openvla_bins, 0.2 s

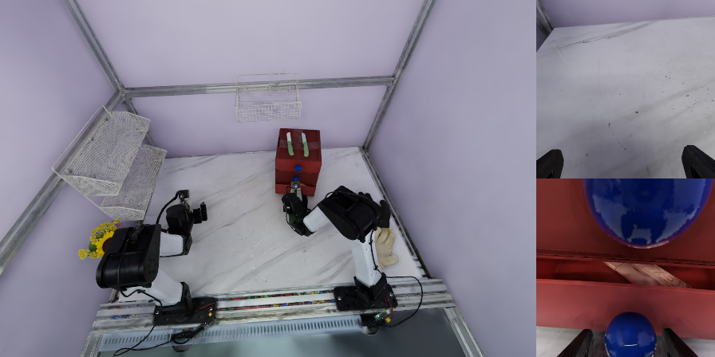R 122 78 989, 7 -45 89, 100 1 -7, 51. L -324 115 911, -13 -42 90, 99 -6 11, 89. Camera 847, -2 -63 -78

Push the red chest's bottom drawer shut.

130 122 134 128 129 128 146 128 128 128 128 128 128 255
